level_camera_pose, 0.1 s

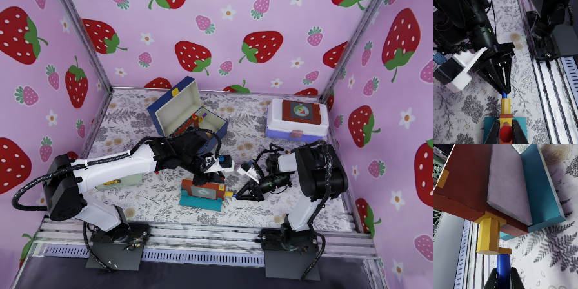R 95 853 335, -88 40 -25, 12 71 70, 12. L 22 718 342, 73 68 -11, -15 1 -99, 11. Camera 911, 1 83 56, 100 -1 0
R524713334412540475512571570012 L506680335573568489485501401011

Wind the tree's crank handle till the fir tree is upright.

R522711335409535476509570571007 L506681335573568489484500401000
